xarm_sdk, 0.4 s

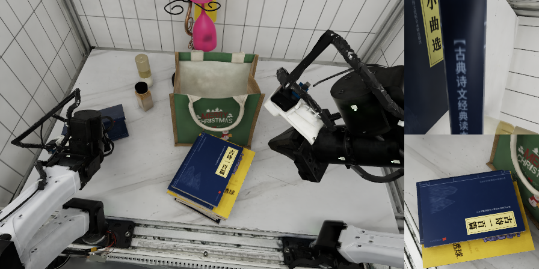R 112 -106 344, 36 62 -70, 86 -50 0, 0. L 274 361 111, 78 39 -50, 45 22 87, 10. Camera -137 5 742, 54 5 -84, 9 -100 1
right.set_servo_cartesian([112.0, -106.5, 344.4, -179.8, -45.6, 59.7])
right.set_gripper_position(0)
left.set_servo_cartesian([273.9, 361.0, 110.7, 119.7, -0.3, 116.4])
left.set_gripper_position(88)

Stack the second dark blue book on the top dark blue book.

right.set_servo_cartesian([110.4, -110.9, 330.8, -180.0, -41.6, 59.6])
left.set_servo_cartesian([271.8, 366.0, 110.3, 119.0, -0.5, 117.9])
left.set_gripper_position(0)
